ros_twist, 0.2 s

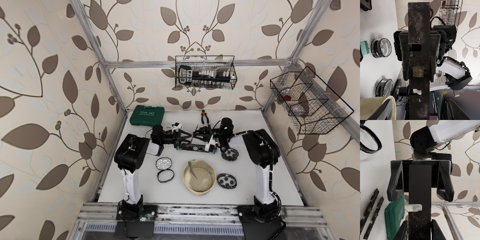R 370 -4 174, -8 100 0, 1 0 100, 25. L 340 32 175, -1 -100 0, 1 0 100, 64. Camera -145 48 887, 66 4 -75, 1 -100 -4

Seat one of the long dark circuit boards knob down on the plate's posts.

right_twist: {linear: {x: 0.005, y: -0.003, z: -0.015}, angular: {x: -0.13, y: 0.28, z: -0.20}}
right_gripper: {position: 0.018}
left_twist: {linear: {x: 0.041, y: 0.117, z: -0.030}, angular: {x: 0.23, y: -0.38, z: 0.01}}
left_gripper: {position: 0.066}
